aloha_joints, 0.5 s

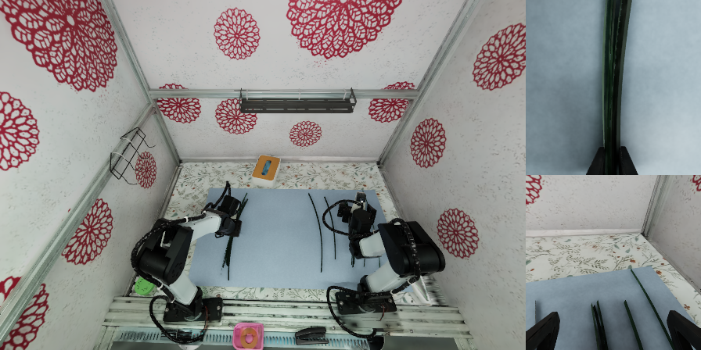R joints 1 91 12 59 21 1, 351 -357 100, 90 -34 -26, -33 -94 10, 93. L joints -23 95 47 -24 -3 -10, 300 182 19, 32 -8 -95, -23 -97 0, 13. Camera -155 46 901, 66 -1 -75, -4 -100 -2
[-0.399, 1.654, 0.812, -0.418, -0.053, -0.177, 0.14, 0.016, 1.580, 0.217, 1.035, 0.375, 0.013, 1.00]

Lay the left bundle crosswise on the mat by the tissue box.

[-0.402, 1.593, 0.881, -0.544, -0.047, -0.154, 0.10, 0.016, 1.580, 0.217, 1.035, 0.375, 0.013, 1.00]
